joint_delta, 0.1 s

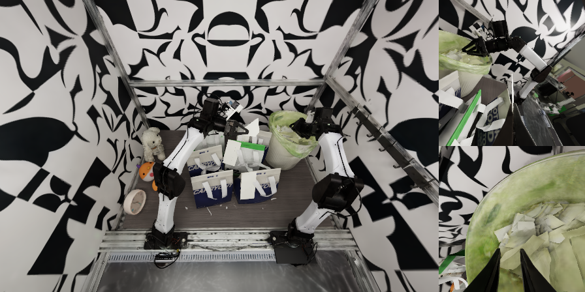R joints -13 102 106 -47 -18 28, 487 -361 301, 74 15 -65, -30 -79 -53, 31. L joints -27 121 131 -34 76 -11, 356 -67 404, -27 -96 -10, -80 17 58, 0. Camera -118 61 893, 63 -2 -78, -1 -100 1

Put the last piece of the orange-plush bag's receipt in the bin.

R516401393660405566501 L500500500500500500499
